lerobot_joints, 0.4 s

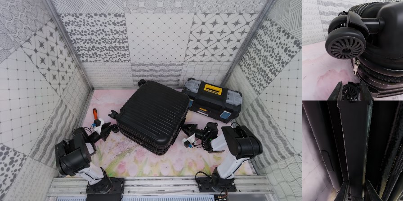R joints 2 101 17 63 -50 -107, 319 -160 76, 56 79 -25, 16 19 97, 23. L joints 30 92 19 49 69 22, 320 312 112, 76 -64 -14, -64 -77 5, 24. Camera -104 58 895, 62 -1 -78, -1 -100 0
{"right_j1.pos": 2.2, "right_j2.pos": 101.3, "right_j3.pos": 17.4, "right_j4.pos": 62.6, "right_j5.pos": -50.5, "right_j6.pos": -106.9, "right_grip.pos": 24, "left_j1.pos": 30.2, "left_j2.pos": 92.4, "left_j3.pos": 18.7, "left_j4.pos": 49.3, "left_j5.pos": 69.3, "left_j6.pos": 21.8, "left_grip.pos": 26}

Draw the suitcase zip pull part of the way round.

{"right_j1.pos": 3.1, "right_j2.pos": 101.5, "right_j3.pos": 18.6, "right_j4.pos": 61.7, "right_j5.pos": -49.0, "right_j6.pos": -106.8, "right_grip.pos": 0, "left_j1.pos": 29.8, "left_j2.pos": 93.7, "left_j3.pos": 17.4, "left_j4.pos": 53.8, "left_j5.pos": 70.4, "left_j6.pos": 22.2, "left_grip.pos": 27}
